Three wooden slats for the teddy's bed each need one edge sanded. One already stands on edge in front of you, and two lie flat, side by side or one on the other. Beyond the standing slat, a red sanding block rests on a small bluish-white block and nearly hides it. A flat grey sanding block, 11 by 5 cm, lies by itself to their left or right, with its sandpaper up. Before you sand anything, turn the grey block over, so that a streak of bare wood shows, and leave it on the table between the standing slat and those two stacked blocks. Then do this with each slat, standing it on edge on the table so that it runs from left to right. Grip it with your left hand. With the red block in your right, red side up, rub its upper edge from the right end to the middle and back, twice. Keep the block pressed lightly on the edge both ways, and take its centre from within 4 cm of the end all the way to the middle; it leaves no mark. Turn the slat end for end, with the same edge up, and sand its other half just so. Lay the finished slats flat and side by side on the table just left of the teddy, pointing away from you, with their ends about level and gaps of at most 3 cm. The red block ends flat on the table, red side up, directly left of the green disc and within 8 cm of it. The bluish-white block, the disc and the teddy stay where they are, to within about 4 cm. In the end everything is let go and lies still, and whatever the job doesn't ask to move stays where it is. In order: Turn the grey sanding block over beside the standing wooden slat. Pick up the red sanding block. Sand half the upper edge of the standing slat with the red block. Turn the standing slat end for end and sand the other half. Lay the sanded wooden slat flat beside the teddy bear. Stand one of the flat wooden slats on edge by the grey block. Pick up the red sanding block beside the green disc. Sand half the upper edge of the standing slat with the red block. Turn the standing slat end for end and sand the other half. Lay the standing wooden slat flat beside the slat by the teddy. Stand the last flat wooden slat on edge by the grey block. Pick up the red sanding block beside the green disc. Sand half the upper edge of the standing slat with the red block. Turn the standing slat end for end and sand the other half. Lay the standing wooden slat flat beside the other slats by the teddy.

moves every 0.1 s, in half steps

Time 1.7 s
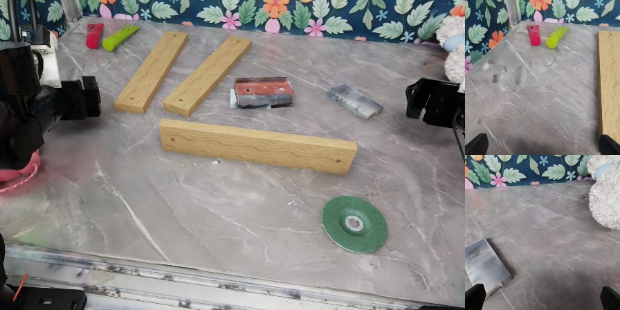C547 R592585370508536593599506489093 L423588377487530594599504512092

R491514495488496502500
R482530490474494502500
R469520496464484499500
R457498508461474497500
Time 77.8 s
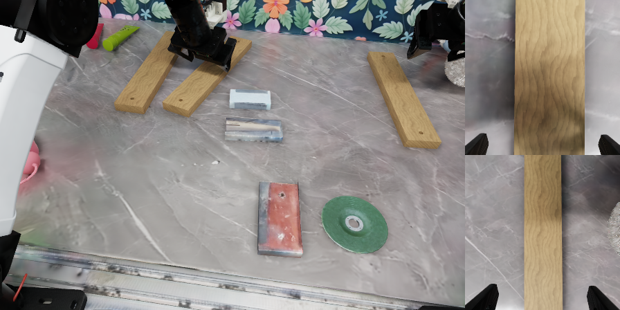C547 R593576387503588547600500493072 L487599417520588543590501457092

R498528474486500502500 L500540488492498503500
R499528476488500502500 L500540488492498503500
R497524480488500502500 L498540488492500503500
R497524480490500501500 L498536488492500503500
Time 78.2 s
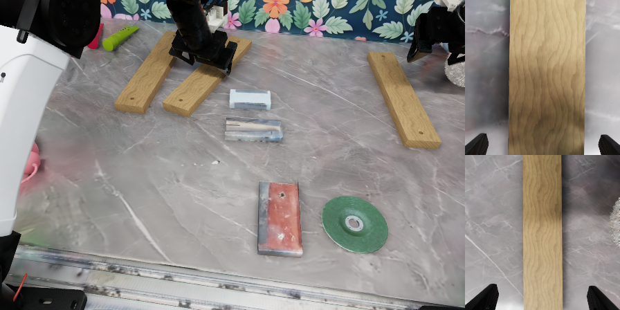C547 R592578385503589545600500493072 L488602416519589541591500458092

R498520484490500501500 L497524492
R498516488494500501500 L498508498
R499508496
R500506498 L500494502
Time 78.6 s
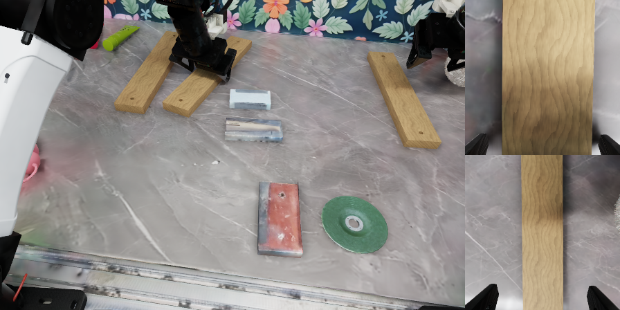C547 R592580383503591542600500493072 L487605415518590539591500458092

L500494502
L500494502
L500494502
L500496500
L500494502
L500496502
L500496500
L500496500
L500496500
L500496502
L500496500
L500496500
L500496500
L500496500
hold
L500496500502500500460
L500496500502500500460
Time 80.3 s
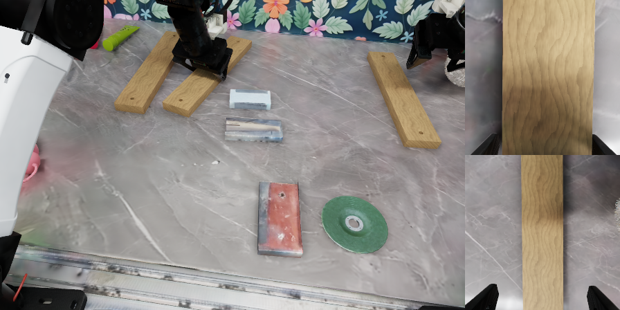C547 R592580383503591542600500493072 L487605415518590539591500458068

L500496500502500500460
L498496500502500500460
L498496500502500500460
L498496500500500500460
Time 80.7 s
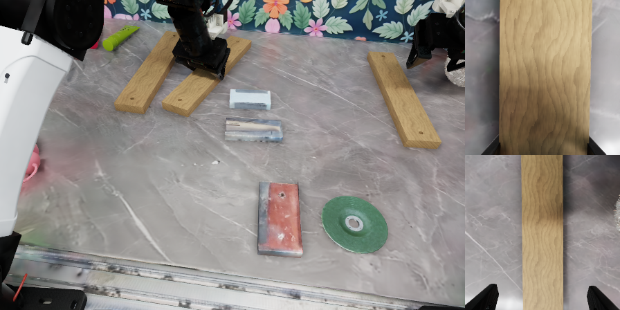C547 R592580383503591542600500493072 L487605415518590539591500458062

R485500494499498506500 L495490493496500501490
R472498488497496510500 L492484485492500503490
R445492471499492518500 L499450492496500499490
R425482456499490524500 L506414499501500496490
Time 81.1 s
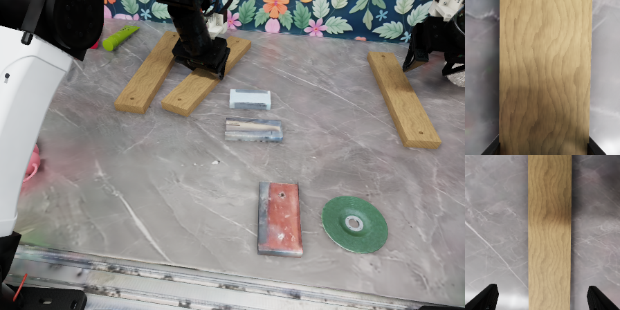C547 R589582381498592540600505495072 L487604414518591538591500458062

R399468442502488530500 L518384495508496483490
R384452440505488534500 L532362495516490471490
R382450436505488538500 L540358468518478457490
R383456434503490538500 L550364440516472445490
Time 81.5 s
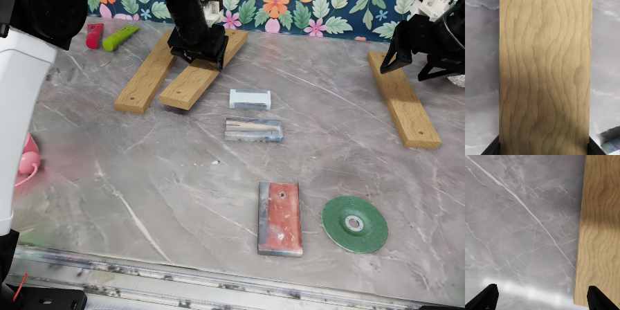C547 R573577372481589541598520502072 L487595407520591537593494465062

R385462432501490538500 L557382419513464436490
R383460434501490538500 L563396418514460429490
R382456438504490540500 L566402422514456427490
R382454440506490540500 L564402426516454425490
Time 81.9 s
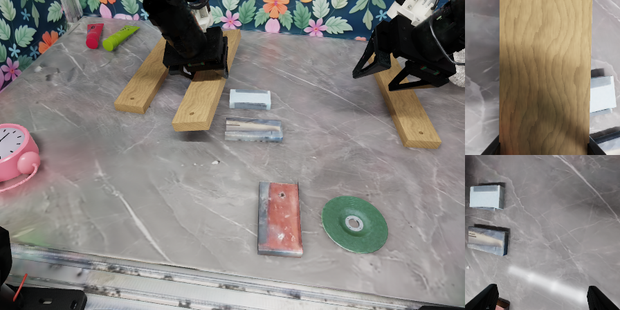C547 R555574361463585538593536508072 L490590386531586540595472485062

R385454442506492540500 L563396430515452423490
R385452444506492542500 L563394430515452423490
R385450446506492542500 L561400435512454426490
R385450446508492541500 L558408437510456430490
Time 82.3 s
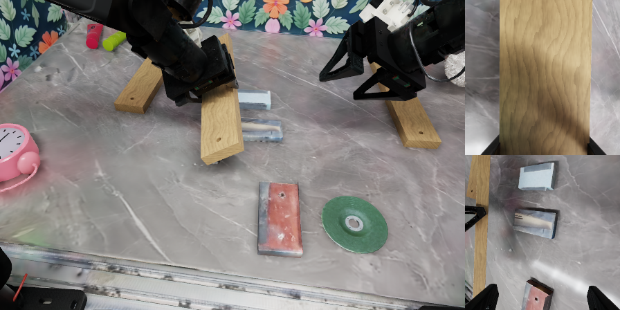C547 R540570352449578536585550513072 L495586368542579546587451505062

R385448448508494541500 L549418461510464442490
R388450449506494542500 L540426482509472452490
R397458460505496538500 L530430512513480464490
R403470471505498534500 L526434527516486471490
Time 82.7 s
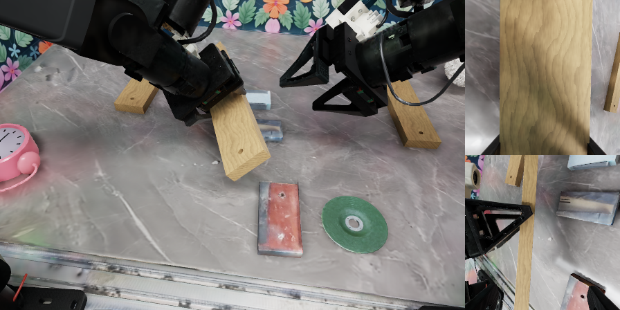C547 R521567341433567532574565518072 L498583358547573549575437520062

R415490488504502526500 L523438531519492477490
R423508501505504518500 L524440529520496481490
R437524513503506510500 L524440527520498483490
R446534516501506504500 L522442525520500483490
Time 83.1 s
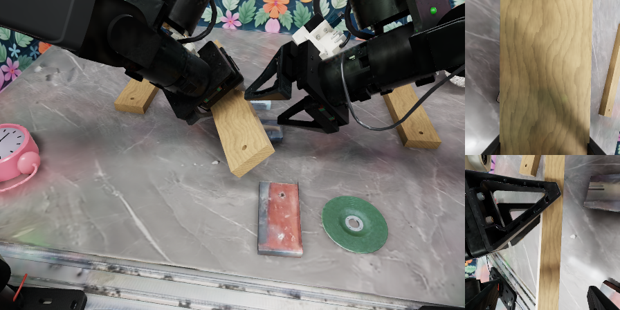C547 R510572338428563529569570518072 L499582359548571552573435522062

R462522514503504504500 L521444523518500485490
R469510512505504503500 L519452520514500488490
R481498511507504503500 L514468516511500492490
R487492510507504503500 L510478511507502495490
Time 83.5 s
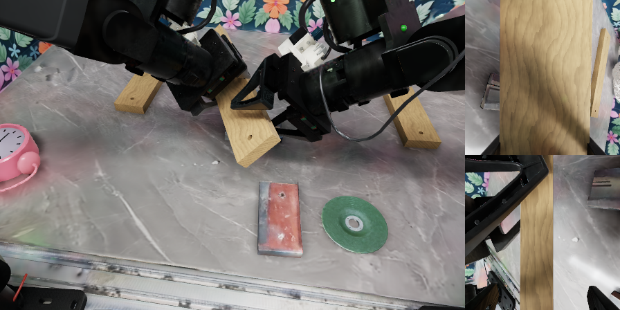C547 R506575339428563529569571517072 L501578361551566556570431518062

R491492507505502503500 L507484509
R493492507 L505488507
R495494505 L503492504
R495494505
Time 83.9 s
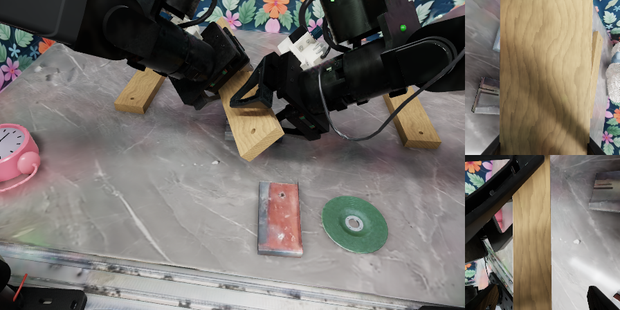C547 R506575339428562530568571517072 L502575362552563557569429516062

R497496505
R496496503 L498504498
L500504498
L500506498
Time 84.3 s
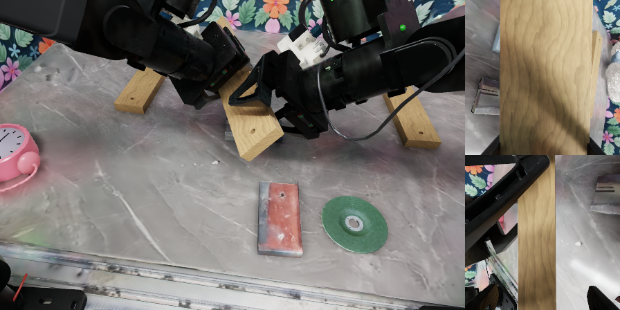C547 R506574340428562531568571517072 L502575362552563557569429516062

L500504498
L500504498
L500504498
L498504498
L498504498
L498504498
L500504498
L500504498
L498504498
L498504498
L498504498
L500504498
L498504498
L498504498
L498504498
R500500500500500500460 L500504498
R500500500502500500460
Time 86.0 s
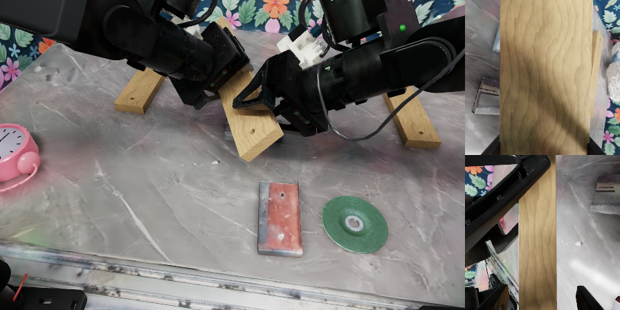C547 R506574340428562531568571517045 L502575362552564557569429516062

R500500500502500500460
R500500500500500500467
R500500502500500500476
R500500502500502500482
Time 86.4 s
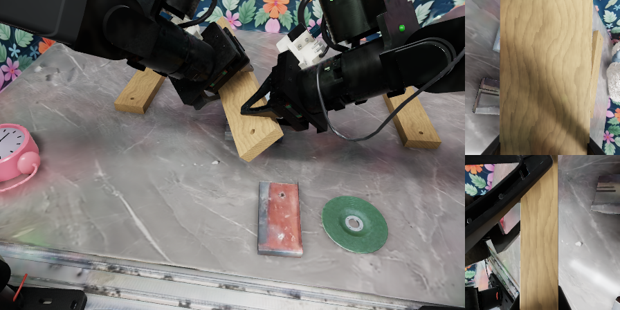C547 R505574339428562531568571518019 L501575362552564557569429516062

R500500502500502500482
R500500502500502500482
L500502500498498500523
L500502500498498500523
L498502500498498500521
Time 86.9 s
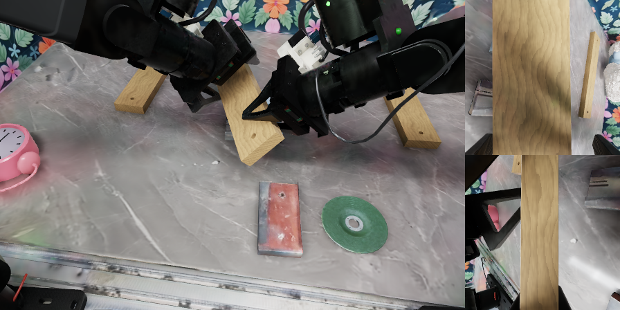C547 R506577339430565530570570514019 L502574362553562558568429515083

R497484505507498503490 L495510497
R493476505509496507490 L495510495
R491472507511496508490 L495510495
R491472507511496508490 L495510495
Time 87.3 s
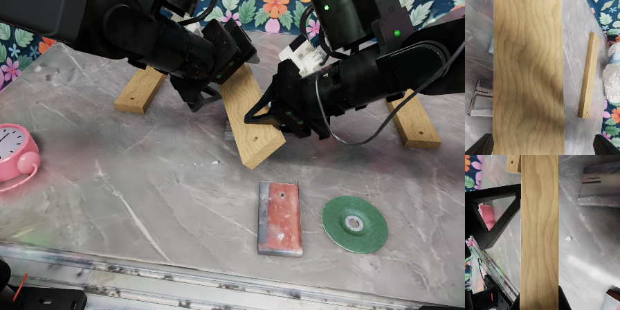C547 R507578339431566530571569512019 L502574363553562558568428515084

R491474507511496507490 L483512478489500508509
R491474505509496507490 L470512462484502512509
R494480501507496505490 L459474441487508508505
R495486497503494504490 L454440430492512501500
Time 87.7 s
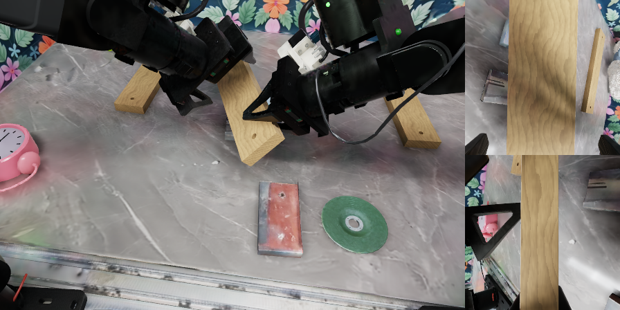C547 R506576339430564531570570516019 L499571357552565555569430517092

R501496492504486497490 L446428431502528500470
R507508489503478492490 L439438440511542505470
R515516492511464480490 L427482458517558518484
R521524495518452471490 L424516466522572527500
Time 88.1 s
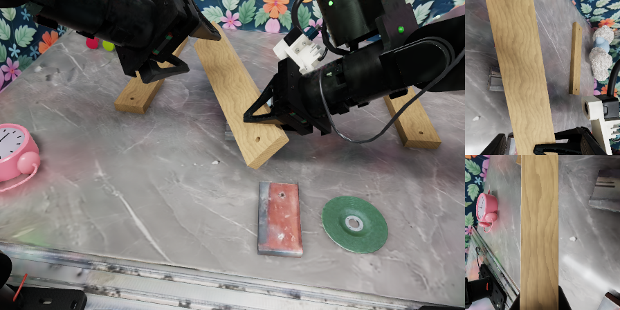C547 R507576338429565526570566528019 L487557352561559553570429499063

R524528501527440462490 L423534471525582533500
R524534501530430457490 L427536468529588532500
R527540494532424455490 L432526465533594530500
R531542490532422453490 L435522469534596527500
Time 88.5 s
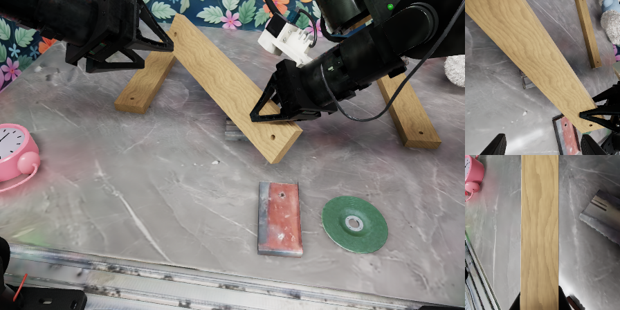C547 R509578341433572520568547556019 L474559353565563543576441471063

R531544488530420453490 L433520469534598525500
R531542490530420453490 L435518467536598525500
R529540494532424453490 L435514467538600525500
R528538496532426455490 L433510467540602525500
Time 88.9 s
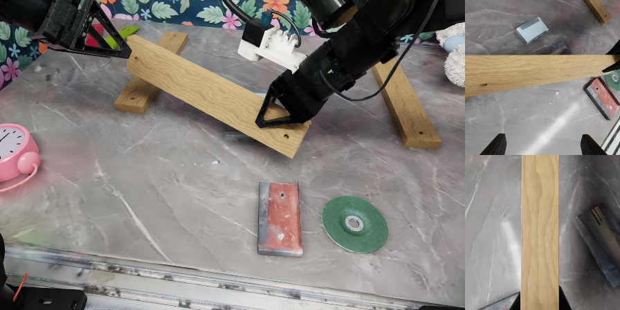C547 R512581343443581514544515589019 L459559355568568527562467429063

R524544497527436462490 L432508475542604524500
R520550495520446469490 L431508482544604522500
R518566487507462475490 L447520485541598518500
R516574482495476480490 L461534483535590515500
